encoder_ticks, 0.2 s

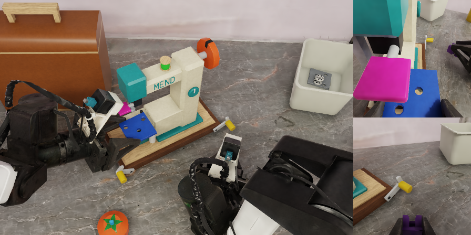R joints 50 121 31 64 67 23, 339 -142 50, 93 -33 -16, -33 -94 1, 20. L joints -20 94 34 35 33 15, 348 73 114, 51 -78 -36, -84 -54 1, 58. Camera -29 0 681, 59 -4 -81, -2 -100 4
2614,3420,2402,2777,2815,2312,20,1815,3115,2436,2443,2429,2216,58

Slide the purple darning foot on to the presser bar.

2631,3334,2380,2762,2772,2271,10,1815,3115,2436,2443,2429,2216,48
